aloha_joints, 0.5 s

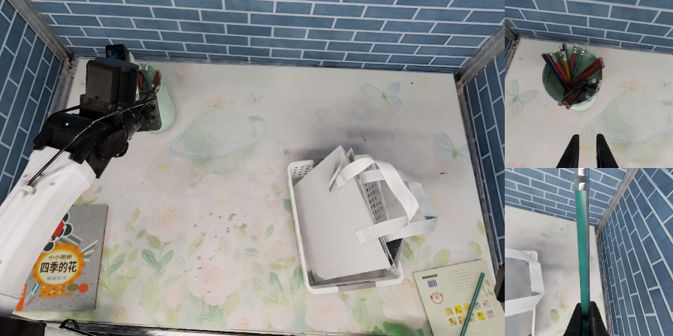R joints -17 46 70 -54 -4 -26, 236 -372 354, 84 -20 -50, -2 -94 34, 5. L joints -12 102 91 -37 -14 -16, 482 240 223, 68 10 -73, 15 -99 0, 16. Camera 147 -1 796, 34 1 -94, 6 -100 1
[-0.208, 1.788, 1.594, -0.654, -0.246, -0.281, 0.18, -0.301, 0.803, 1.225, -0.951, -0.071, -0.453, 0.06]

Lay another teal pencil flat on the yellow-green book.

[-0.208, 1.788, 1.594, -0.654, -0.246, -0.281, 0.17, -0.504, 0.813, 1.117, -1.080, -0.095, -0.488, 0.00]
